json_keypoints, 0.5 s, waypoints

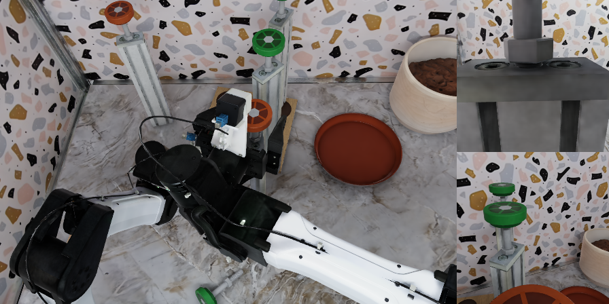R 352 7 379, 93 -37 -3, -37 -93 1, 86. L 353 8 249, 8 -99 15, -100 -8 -1, 61. Camera 0 -10 853, 51 10 -85, 6 -100 -8
{"right": {"points": [241.1, 52.3, 383.4, 372.2, 56.8, 378.8, 332.4, -41.9, 379.9]}, "left": {"points": [343.1, 125.9, 230.7, 312.3, 4.5, 248.9, 392.7, 11.0, 249.4]}}

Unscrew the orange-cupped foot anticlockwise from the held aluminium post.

{"right": {"points": [241.1, 52.3, 383.7, 364.6, 37.8, 379.4, 340.0, -23.0, 380.0]}, "left": {"points": [343.2, 126.0, 230.7, 332.6, 6.2, 249.0, 372.5, 9.4, 249.3]}}
